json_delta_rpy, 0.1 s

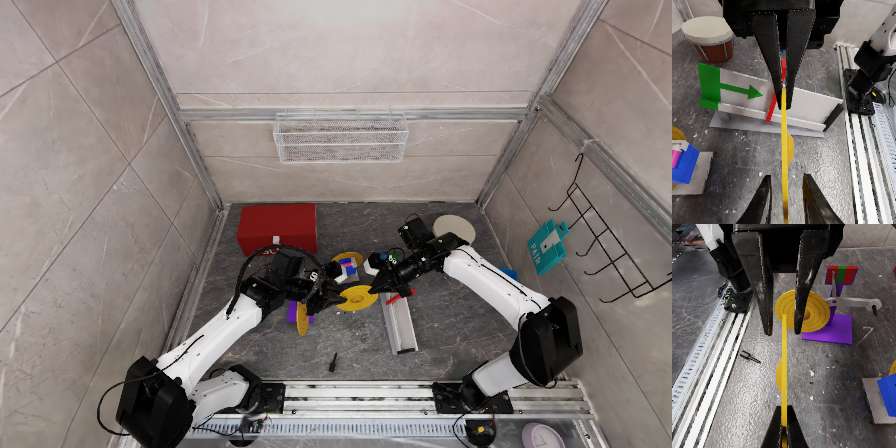R 224 -36 213, -21 78 -59, 98 17 -12, 3. L 207 51 212, 9 -87 -49, -98 -16 10, 23. Camera -116 60 901, 64 0 -77, 0 -100 0

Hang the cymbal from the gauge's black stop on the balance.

{"right": {"grip": 0.00}}
